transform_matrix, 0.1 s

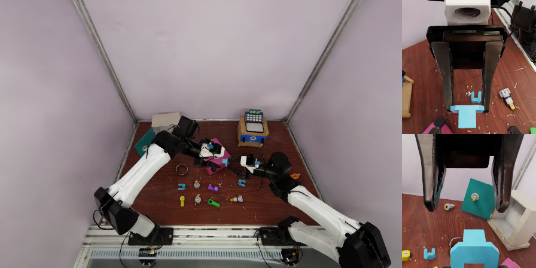R 226 -51 273, 26 97 -3, 93 -24 28, 32. L 223 -2 315, -8 -86 -51, -93 25 -28, 51. Camera -112 59 873, 64 1 -77, 0 -100 -2
right matrix: -0.262 0.930 0.258 0.226 0.095 -0.241 0.966 -0.051 0.960 0.278 -0.026 0.273; gripper: 0.032
left matrix: -0.370 -0.926 -0.077 0.223 -0.452 0.252 -0.855 -0.002 0.811 -0.282 -0.512 0.315; gripper: 0.051

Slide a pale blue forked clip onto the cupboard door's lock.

right matrix: -0.263 0.930 0.257 0.226 0.095 -0.240 0.966 -0.051 0.960 0.278 -0.025 0.273; gripper: 0.000
left matrix: -0.363 -0.931 -0.051 0.232 -0.484 0.235 -0.843 -0.008 0.796 -0.281 -0.536 0.302; gripper: 0.052
